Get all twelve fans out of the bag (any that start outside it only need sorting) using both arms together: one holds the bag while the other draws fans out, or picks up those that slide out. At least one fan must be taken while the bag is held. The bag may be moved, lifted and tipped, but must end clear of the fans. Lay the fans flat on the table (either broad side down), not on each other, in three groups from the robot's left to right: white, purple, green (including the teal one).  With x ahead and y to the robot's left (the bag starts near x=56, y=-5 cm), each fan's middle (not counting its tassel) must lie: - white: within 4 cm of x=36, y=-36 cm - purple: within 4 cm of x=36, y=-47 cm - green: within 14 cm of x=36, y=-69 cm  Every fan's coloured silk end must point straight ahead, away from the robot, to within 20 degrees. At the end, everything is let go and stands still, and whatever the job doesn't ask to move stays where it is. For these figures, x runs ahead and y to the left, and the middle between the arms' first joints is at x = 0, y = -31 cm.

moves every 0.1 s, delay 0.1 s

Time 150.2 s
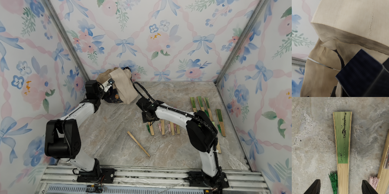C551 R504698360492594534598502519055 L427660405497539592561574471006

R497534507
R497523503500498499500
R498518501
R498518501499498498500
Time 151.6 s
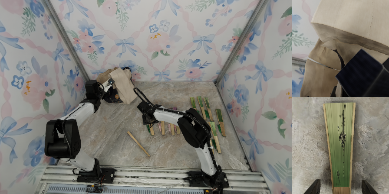C551 R504710362492594533598502518055 L427660405497539592561574471006

R501510498499498497500
R500505499
R500504499
R500504499
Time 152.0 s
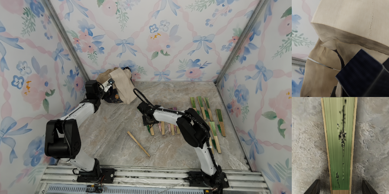C551 R504712362493594532598500519055 L427660405497539592561574471006

R500504499
R500504499
R501504499499500499460
R501504500499500499460
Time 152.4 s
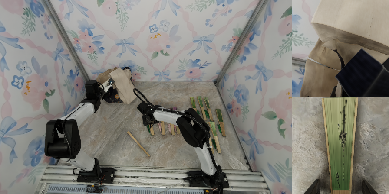C551 R504712362493594532598501520046 L427660405497539592561574471006

R502504499499500499474
R502504497499500499485
R502504497499500499485
R502504497499500499485
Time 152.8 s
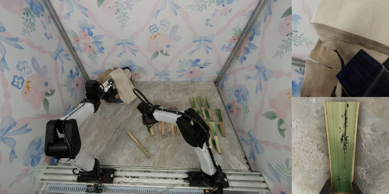C551 R504711363493594533598501520026 L427660405497539592561574471006

R503504497
R503504498
R502504498
R502504497
R502504497
R502504498
R503504498
R503504498
R508493492496500496490
R514482486494500494490
R514460488495500495490
R511438492497500497490
R520424503502501502490
R529413515507502508490
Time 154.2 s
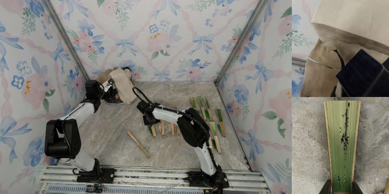C551 R507708359500597526598495521026 L427660405497539592561574471006

R554423519509504510490
R572439519509505509490
R584464512506505506490
R582477510506505505490
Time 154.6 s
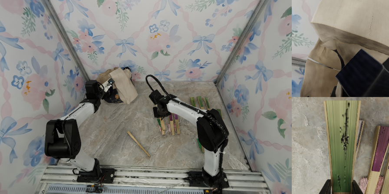C551 R527691364498596529599498513026 L427660405497539592561574471006

R578484510507504505490
R576485511509503505490
R569486514511503505490
R563489516512503504490
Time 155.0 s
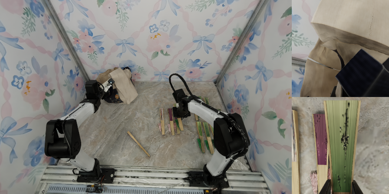C551 R557694363501597526600498503026 L427660405497539592561574471006

R550495518513502503490
R541501519513502503490
R521508517513500503490
R505515516512499503490
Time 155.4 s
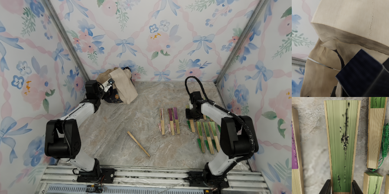C551 R576701363503596527600498495026 L427660405497539592561574471006

R496516512509498503490
R494515510507498503490
R494507508506499502490
R495501506505499502490
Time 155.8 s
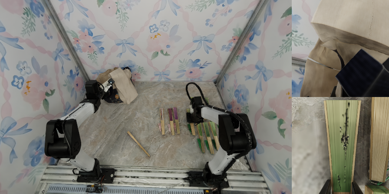C551 R578711362503596528600499495026 L427660405497539592561574471006

R496497505504499502490
R495496503504499502490
R496496503504499502514
R496496503503499502512
